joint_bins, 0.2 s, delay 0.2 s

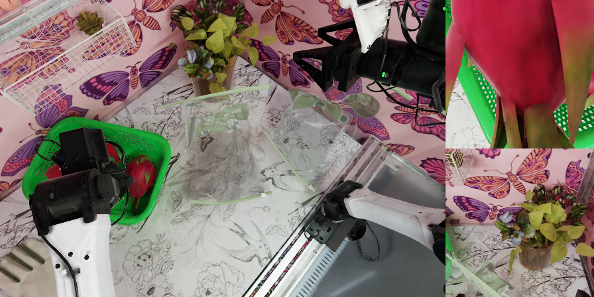R joints -15 58 91 -55 -14 -6, 272 -333 443, 93 1 -36, 1 -100 0, 70. L joints -31 128 136 -80 -13 -36, 439 87 199, 38 4 -93, 13 -99 1, 14. Camera 163 7 749, 27 -29 -92, -73 -69 1

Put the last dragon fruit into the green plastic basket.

128 128 128 128 128 128 198 128 127 126 130 128 128 0
